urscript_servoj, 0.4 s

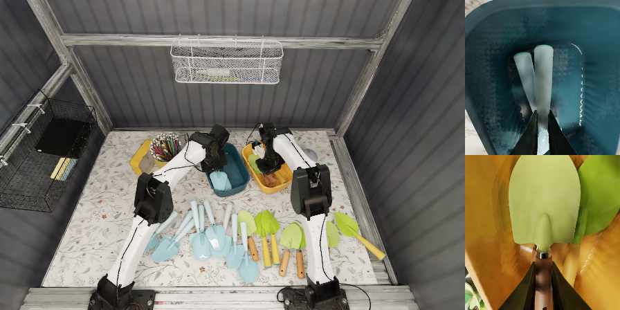R joints 13 136 120 -70 0 -15, 464 -192 45, 6 3 -100, 48 -88 0, 23. L joints -30 147 139 -66 -2 -44, 484 19 52, 26 -13 -96, 21 -96 18, 16. Camera -106 -40 893, 62 -1 -79, -1 -100 0
servoj([0.2331, 2.3725, 2.0922, -1.2257, -0.0063, -0.2611]) # right
rq_move(193) # right
servoj([-0.5320, 2.5649, 2.4337, -1.1479, -0.0267, -0.7757]) # left
rq_move(211) # left

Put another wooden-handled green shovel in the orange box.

servoj([0.2329, 2.3789, 2.1053, -1.2391, -0.0086, -0.2615]) # right
rq_move(151) # right
servoj([-0.5333, 2.5535, 2.4135, -1.1332, -0.0304, -0.7775]) # left
rq_move(183) # left
